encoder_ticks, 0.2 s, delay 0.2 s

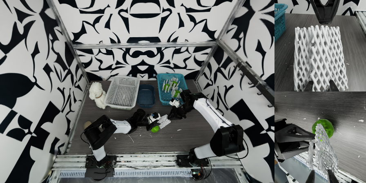R joints 10 85 72 -76 -36 7, 232 -164 171, -9 57 -81, 2 -82 -58, 20. L joints -48 101 43 36 31 12, 227 -90 108, 13 -93 -36, -99 -14 1, 19. Camera -127 63 907, 63 0 -78, -1 -100 0
2160,3014,2862,1180,1642,2131,20,1501,3198,2533,2454,2400,2188,19

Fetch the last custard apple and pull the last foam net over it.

2157,3009,2867,1171,1640,2118,20,1503,3198,2530,2466,2407,2189,16
